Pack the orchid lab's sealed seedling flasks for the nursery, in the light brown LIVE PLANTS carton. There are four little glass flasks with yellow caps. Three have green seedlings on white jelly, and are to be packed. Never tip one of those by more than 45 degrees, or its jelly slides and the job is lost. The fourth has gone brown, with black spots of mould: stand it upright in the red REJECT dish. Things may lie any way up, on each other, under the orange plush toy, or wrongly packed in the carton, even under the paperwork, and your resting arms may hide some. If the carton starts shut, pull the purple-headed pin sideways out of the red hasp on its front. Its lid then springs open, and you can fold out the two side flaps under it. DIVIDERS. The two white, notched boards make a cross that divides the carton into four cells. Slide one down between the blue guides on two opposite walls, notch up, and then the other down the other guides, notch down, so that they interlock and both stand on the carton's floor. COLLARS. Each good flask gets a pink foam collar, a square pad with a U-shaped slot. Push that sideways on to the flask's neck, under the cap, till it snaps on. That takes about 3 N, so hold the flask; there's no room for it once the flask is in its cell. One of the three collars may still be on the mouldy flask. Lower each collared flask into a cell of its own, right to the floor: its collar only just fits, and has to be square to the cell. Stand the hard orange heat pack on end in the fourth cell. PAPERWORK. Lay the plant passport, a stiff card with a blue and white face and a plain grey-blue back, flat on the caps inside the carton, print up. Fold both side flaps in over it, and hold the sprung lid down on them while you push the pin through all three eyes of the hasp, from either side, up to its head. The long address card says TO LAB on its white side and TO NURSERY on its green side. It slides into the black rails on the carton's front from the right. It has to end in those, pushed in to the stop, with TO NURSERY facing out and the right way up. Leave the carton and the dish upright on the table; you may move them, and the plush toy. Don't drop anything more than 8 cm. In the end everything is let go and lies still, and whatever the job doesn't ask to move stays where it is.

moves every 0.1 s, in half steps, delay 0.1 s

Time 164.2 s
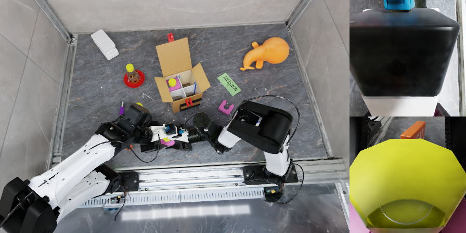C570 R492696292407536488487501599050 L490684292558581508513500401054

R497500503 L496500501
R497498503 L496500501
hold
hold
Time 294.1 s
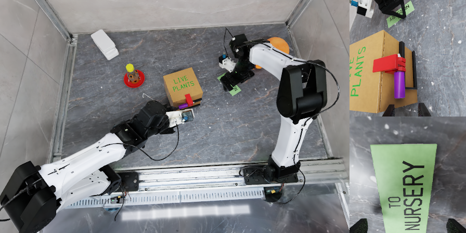C570 R567697359501600501584499555086 L504671316556563555527548417023

R500528494
R500528492
R502528491
R501528489
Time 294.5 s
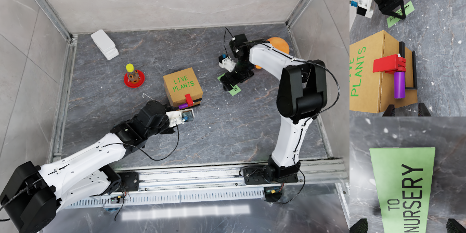C570 R567697359501600501584498555086 L504671316556562555527548417023

R501526489
R500522492
R499516496
R499510498
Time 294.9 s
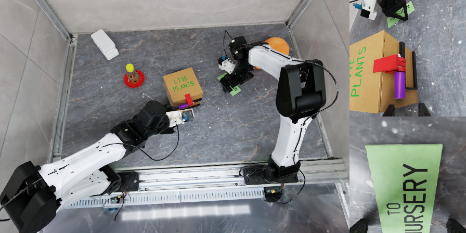C570 R567700358501600499584499555086 L504671316556562555527548417023

R499504498
hold
R499504498
R499504498
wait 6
R499504498500498500460
R499504498500498500460
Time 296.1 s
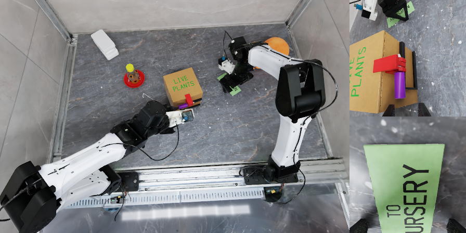C570 R567700358501600500584499555060 L504671316556562555527548417023

R501502498500498500460
R501504496498498501460
R501502496498498501460
R501504496498498501460
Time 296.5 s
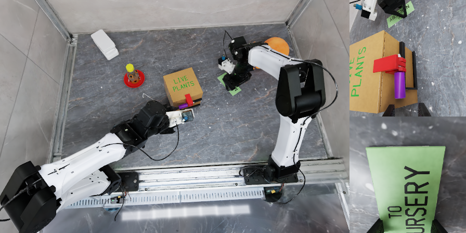C570 R567700358501600500584499555051 L504671316556562555527548417023

R501504496
R501502496
R501502496
R501502496
R501504496
R501504496
R501504496
R501502496
R501502496
R501502496
R501504496
R501504496
R501504496
R503478495 L509490502495496495500
R502454493 L518482503489494491500
R498420484496510507490 L533462507476484480500
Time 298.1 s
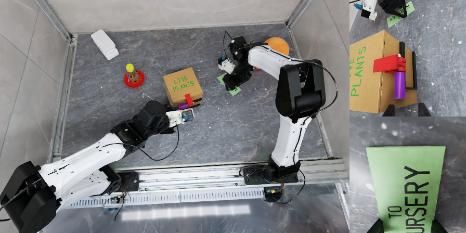C570 R567699357501600498584500554051 L504670317556562555531546416023

R493388475492522515490 L549442511462478469500
R476354476492546531490 L564416519454470457500
R466326476495568547490 L572406519448464448500
R461312472495582555490 L581418521441460440500
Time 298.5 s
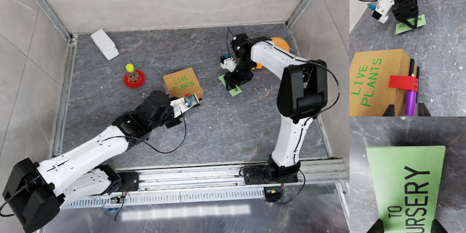C570 R564687354487599492593515534051 L513656322561558554552522418023

R458312468492586559490 L588434523438456435500
R457330460487584556490 L591462528430452428500
R458350456482580553490 L597476533429450425500
R462370467490572553490 L596482539432446422500
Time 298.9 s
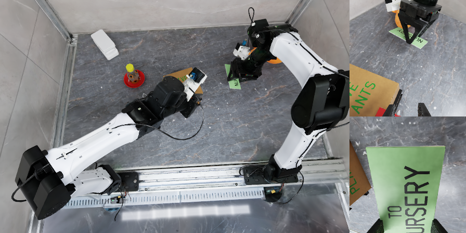C570 R560669351463593496593536497051 L525651326565555552570483430023

R465386479496568551490 L596480544436444421500
R468410484501560546490 L591482543441446425500
R470426490504552543490 L587482542447450430500
R477446494505538532490 L572490534454458442500
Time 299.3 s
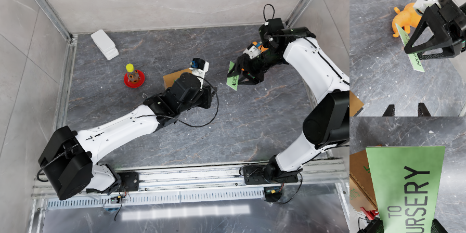C570 R556661345445583504577553463051 L539654332569549553570438466023

R484456501507528523490 L562498526462466453500
R490456509510516514490 L542494517472474468500
R494454510513510511490 L528490511481482478500
R496450509517504508490 L521484507492490486500
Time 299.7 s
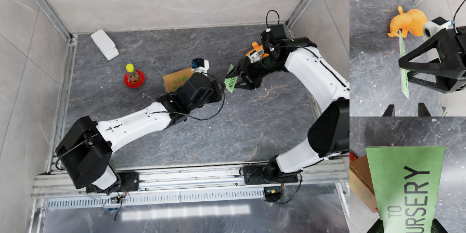C570 R554662344441581506570555454051 L544655334569547554564425484023

R498452507516502506490 L516486504497494490500
R499452504516500506490 L516488504501496496500
R501454502516500504490 L516490504
R501458502516500504490 L515490502
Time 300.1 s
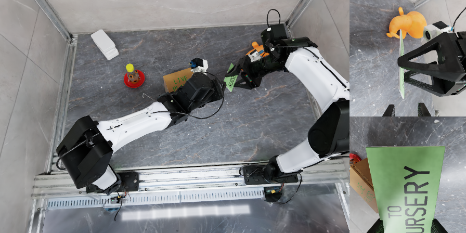C570 R554659345440579510569557455051 L545654334569546555561422488023

R501468504511500503490 L513494501
R499484504507500502490 L507500502
R499498504 L502502501
R499500504
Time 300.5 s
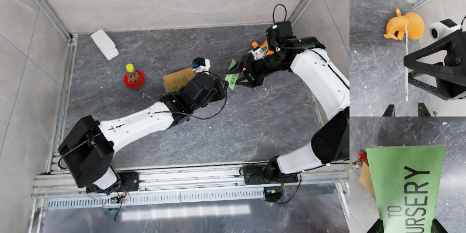C570 R554656345439578513568560457051 L546653334569545556561422487023

hold
hold
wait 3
L510506507
L521510515502500499500
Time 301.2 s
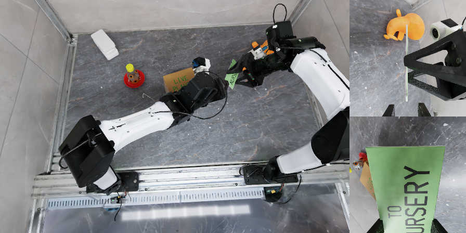C570 R554656345439578513568560458051 L546653335569545556561422487023

L529518521
L531526522
L524520520
L519510515
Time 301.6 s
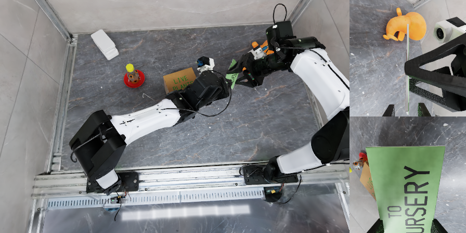C570 R554656345439578513568560458051 L551658338569546556562423488023

L509498510
L506494507
L503494503
L501496504
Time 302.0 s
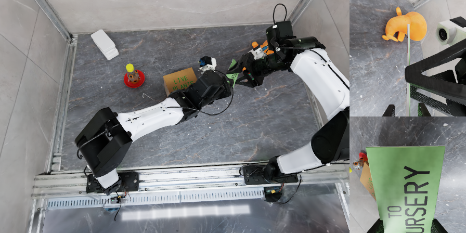C570 R554656345439578513568560458051 L552658339569545556562422487023

hold
hold
L501500502500500500477
L501500502501500502477
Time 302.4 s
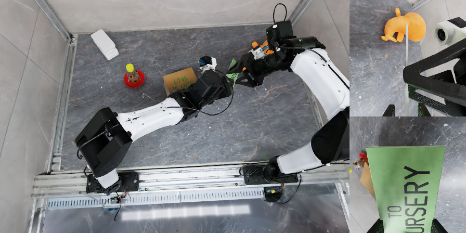C570 R554655345439578513568560458051 L552657339569545556561422487007

L501502502501500502493
hold
hold
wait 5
R499502498498500499537
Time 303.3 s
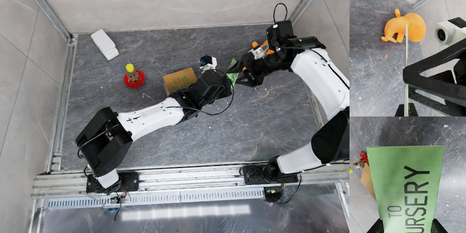C570 R554655345439578514568560458053 L552657339569545557562422487003

R499502498498500499537
R501502498498500499531
hold
hold
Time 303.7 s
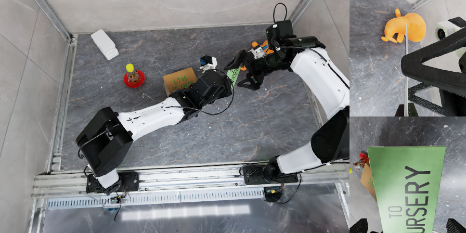C570 R554656345439578513568560458086 L552657339569545557562423487003

hold
hold
R510484493500498500500
R520468488500496500500
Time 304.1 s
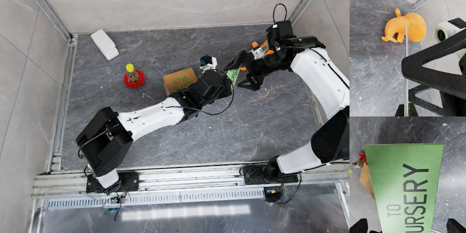C570 R554655345439578512568560457086 L552657339569545557562423487003

R532448481 L487492499511512503498
R543438475 L477486500524524506498
R541440468498496501460 L465488493548548514498
R531442462498496501460 L453484488568568518498
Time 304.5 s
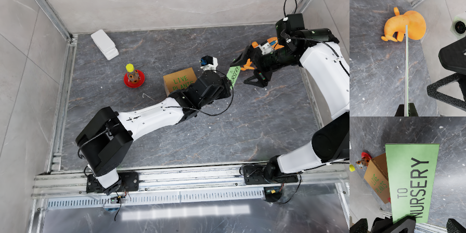C570 R560647345440579513568559458068 L550660339571546553565427476002

R524436454497494503460 L450470485583580520498
R525428447497494503477 L455458480590588518498
R529416450505490503486 L457462473588590517498
R532410453513486502500 L455474467584590518498
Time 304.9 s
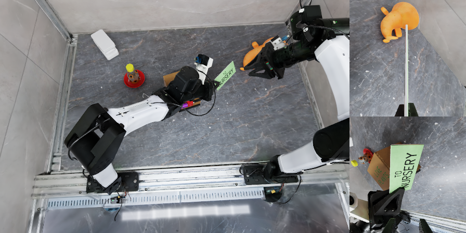C570 R566636341440579512569559459025 L539662341584540538554455428003

R523438458527464501500 L456478469580586519498
R516468460541444497500 L458476470576582518498
R503504474558424492500 L461484474565574517498
R500520492574412491500 L465486481558566513498
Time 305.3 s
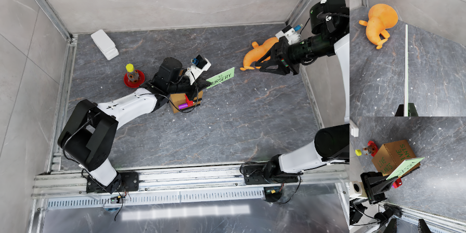C570 R569632338439578512577562489025 L532661341589540521527489404003

R498530499579406492500 L488494479546556508498
R498530507583404493500 L509510474533548507498
R496534509583402493500 L544522479520532505498
R496544509579402494500 L566526490511518501498
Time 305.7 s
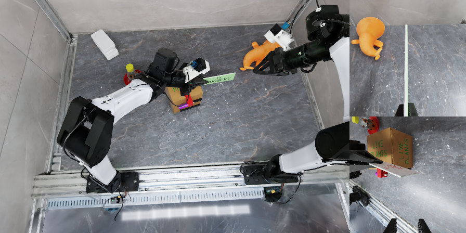C570 R569637338437577511574555539025 L532661342590541513511508401003

R496546509577402495500 L561520489504512499498
R496548509575404493500 L548510493503508497498
R496546507576404495500 L521498500503504497498
R497544503576404495500 L508490506505500495498
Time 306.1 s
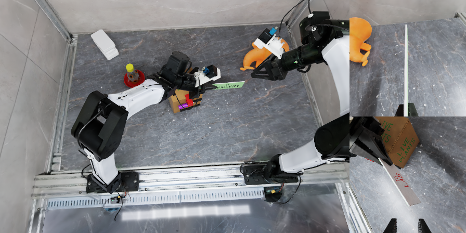C570 R569644340437577509547529584025 L540666339590542507504508400003

R494540500570410497500 L504490505
R495538495565414496500 L503492503
R494526493549434498500 L501494502
R493518491535452500500
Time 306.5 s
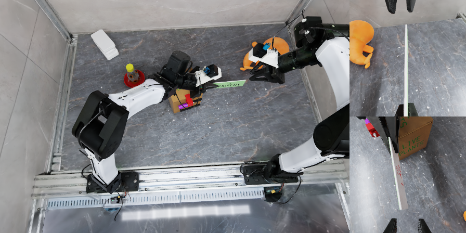C570 R570650341436577508506494600025 L541664340591541509505511401003

R493512490520472503500
R492512488507484504500
R492510488501492504500 L501502496
R492508488497494505500 L499502496
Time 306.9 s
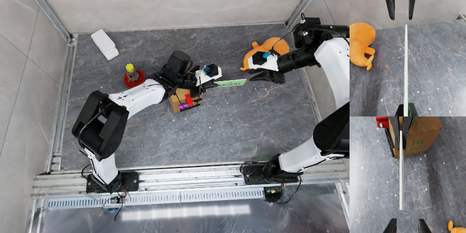C570 R570650341436576509497486599025 L541664340591540509505511401003

R494508487495496504500 L498504494
R494508487495498504500 L498504494
R494506487493500504500 L498504494
R495504489495500504500 L498506494
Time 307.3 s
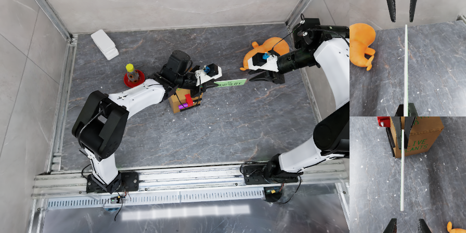C570 R569651340436576507496487599025 L541664340591540509505511401003

R496498495 L499506496
R496498495 L499504498
R499498496
hold
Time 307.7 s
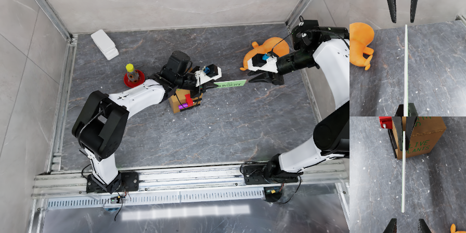C570 R569651340435576506496488599025 L541664340591540508504510401003

hold
hold
hold
R492506500499502498500
R484514501501506496500
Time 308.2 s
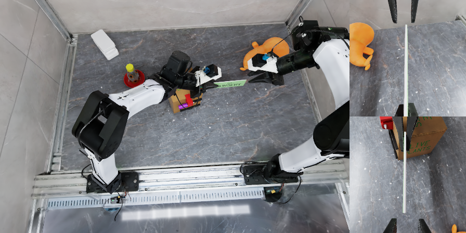C570 R569652339435576505496490599025 L541664340591540508504510401003

R475526501501504496500
R470530504503504495500
R480520510507502496500
R489512512509502495500
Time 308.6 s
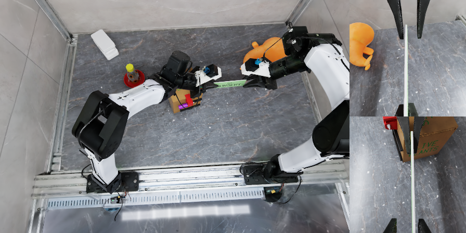C570 R564658337435576502496494600025 L541664340591540508504510401003

R498500513511502495500
R499494513509502495500
R501492510509502495500
R500492508507502496500
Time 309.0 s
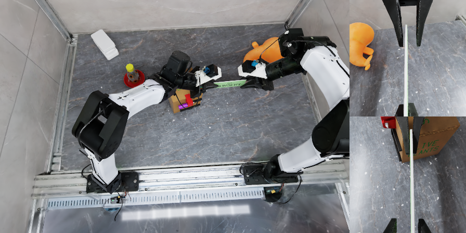C570 R564659338435576503496493600025 L541664340591540508504510401003

R500492508507502496500
R500492506507502496500
R502492506507500496500
R503494503505500496500
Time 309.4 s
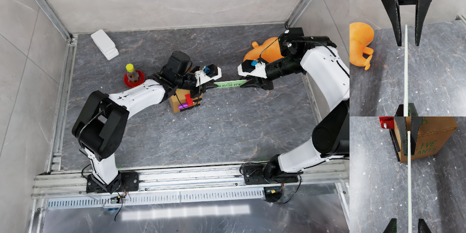C570 R563658339435576505497490599025 L541664340591540508504510401003

R503498503
hold
hold
hold
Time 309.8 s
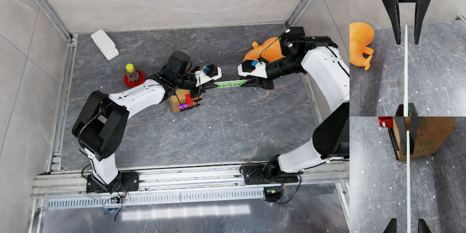C570 R564658339436577506497490599025 L541664340591540508504510401003

hold
R499500502500500500476
R501498502500500500476
R499498502500500500492
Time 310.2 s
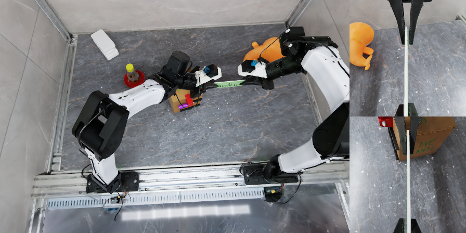C570 R564658339436577506497489599002 L541664340591540508504510401003

R500498500
hold
hold
hold
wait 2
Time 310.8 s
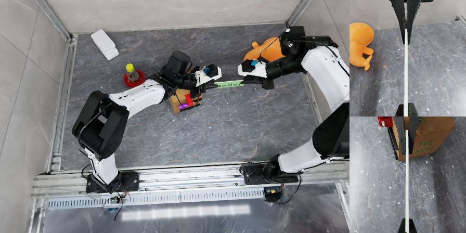C570 R564658339436577506496489599002 L541664340591540508504510401004

hold
L498500501499500502518
L498500501499500502518
L498500501500500500513
L501496502
L501494504
